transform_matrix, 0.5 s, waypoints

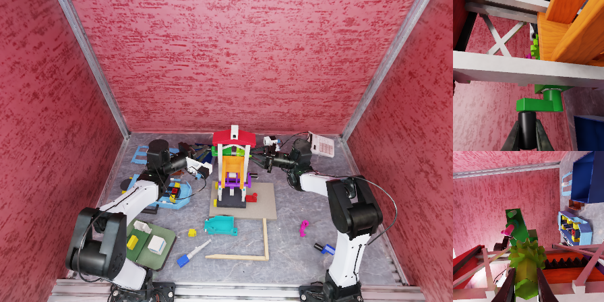R 431 -46 225, 22 98 -1, -8 1 -100, 21. L 418 120 263, 62 -77 -15, -23 0 -97, 18. Camera -122 37 898, 65 1 -76, 2 -100 1
right matrix: 0.973 -0.080 0.216 0.431 -0.216 0.009 0.976 -0.046 -0.080 -0.997 -0.009 0.225; gripper: 0.021
left matrix: -0.752 -0.226 0.619 0.418 -0.636 0.004 -0.771 0.120 0.172 -0.974 -0.147 0.263; gripper: 0.018

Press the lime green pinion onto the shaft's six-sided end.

right matrix: 0.973 -0.064 0.221 0.429 -0.222 0.003 0.975 -0.035 -0.063 -0.998 -0.011 0.227; gripper: 0.000
left matrix: -0.756 -0.234 0.611 0.408 -0.630 0.007 -0.776 0.116 0.178 -0.972 -0.152 0.255; gripper: 0.000
